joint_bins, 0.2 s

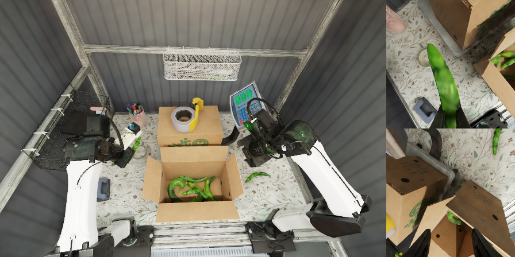R joints 40 80 108 -93 7 101, 213 -151 342, 39 18 -91, -79 -44 -42, 53. L joints 5 68 88 -84 15 38, 239 282 309, 45 -23 -86, -58 -81 -9, 13. Camera -120 69 897, 63 -5 -77, -4 -100 3

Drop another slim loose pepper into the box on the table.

118 120 111 133 128 122 148 112 132 144 119 126 121 0
